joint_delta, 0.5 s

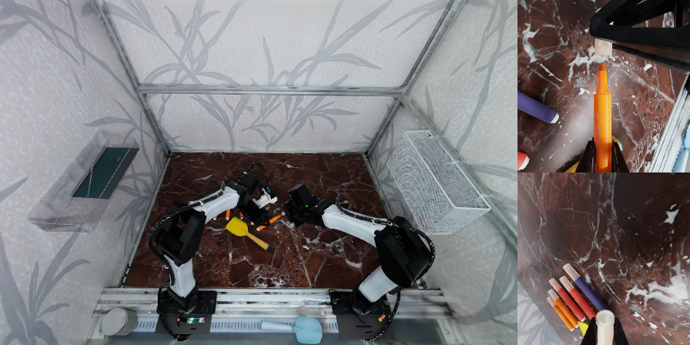R joints 37 94 56 -17 0 92, 326 -65 75, 45 33 -83, -68 -46 -56, 14. L joints -31 106 73 -43 35 11, 272 24 80, -14 -58 -80, -68 -53 51, 14. Camera -112 59 884, 63 0 -78, 0 -100 1

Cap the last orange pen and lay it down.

R561500507498474541486 L498498511533508505486
